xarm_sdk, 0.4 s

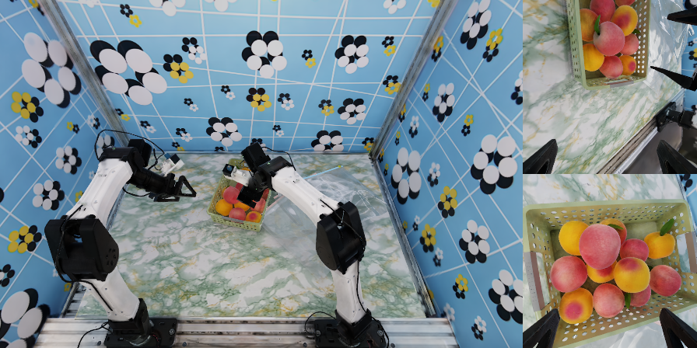R 415 -2 165, 36 33 -87, 90 -38 22, 92. L 353 205 215, 9 -64 -77, -22 -76 61, 92. Camera -118 -50 904, 63 1 -77, 1 -100 0
right.set_servo_cartesian([414.9, -1.8, 164.9, 165.8, -25.5, 73.1])
right.set_gripper_position(850)
left.set_servo_cartesian([352.8, 205.4, 215.5, 141.5, -11.8, -6.8])
left.set_gripper_position(850)

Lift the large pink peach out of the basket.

right.set_servo_cartesian([426.1, 55.7, 141.5, 170.7, -21.9, 81.8])
left.set_servo_cartesian([344.8, 200.4, 221.0, 138.8, -10.4, -7.1])
